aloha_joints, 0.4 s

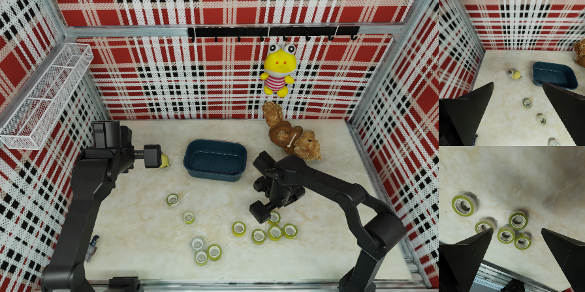R joints 34 104 75 -62 0 1, 266 -126 71, -2 -1 -100, 55 -84 0, 86. L joints 0 70 73 -44 0 -1, 351 307 286, 75 1 -66, 2 -100 0, 86. Camera -122 55 877, 64 0 -77, -1 -100 -1
[0.003, 1.217, 1.278, -0.775, -0.007, -0.011, 1.00, 0.586, 1.814, 1.305, -1.084, -0.004, 0.011, 1.00]

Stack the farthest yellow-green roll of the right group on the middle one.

[0.003, 1.217, 1.278, -0.775, -0.007, -0.011, 1.00, 0.594, 1.827, 1.312, -1.091, -0.006, 0.009, 0.99]
